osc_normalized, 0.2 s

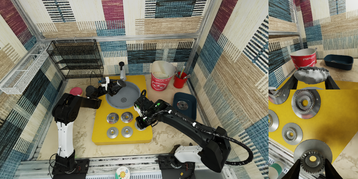R 179 -115 149, 16 27 -95, 47 -87 -17, 42. L 426 10 237, 20 -94 27, -95 -25 -16, 45. Camera -147 -75 853, 64 -1 -77, -4 -100 -2

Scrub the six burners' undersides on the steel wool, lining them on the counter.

[-0.088, -0.023, -0.131, -0.101, -0.016, 0.049, 0.40, 0.000, 0.000, 0.000, 0.000, 0.000, 0.000, 0.12]
